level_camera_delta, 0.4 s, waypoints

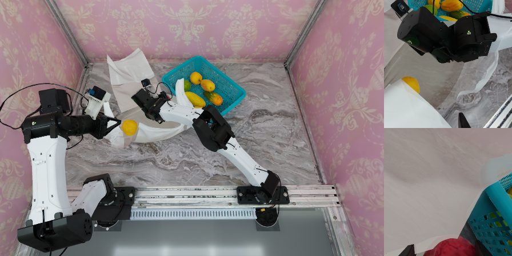R -148 812 616, 4 54 84, 91 -37 19, 56. L -253 609 360, 57 65 51, 78 -25 -57, 20. Camera 872, 1 88 48, 100 -1 0

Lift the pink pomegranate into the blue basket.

R500521491494497495483 L500500500500500500490
